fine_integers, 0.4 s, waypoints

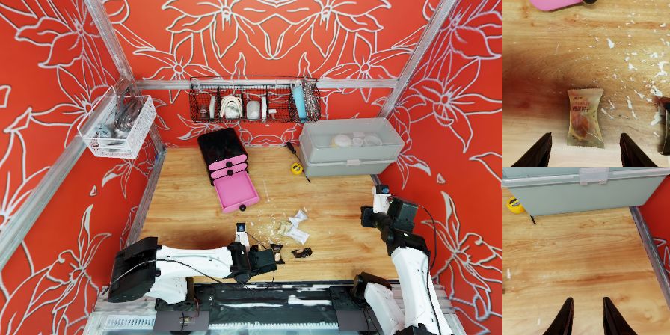R 264 -363 161, 76 -8 -64, -11 -99 1, 31. L 142 104 72, 56 3 -83, 6 -100 0, 62. Camera -122 69 874, 64 0 -77, 0 -100 -1
26399,-36321,16105,28009,-1443,13010,3091,14185,10404,7203,-29863,-987,-9189,6230

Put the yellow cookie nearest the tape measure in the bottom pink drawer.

26397,-36272,16091,27994,-1410,13062,3010,15709,9270,5653,-30369,-925,-9737,6330
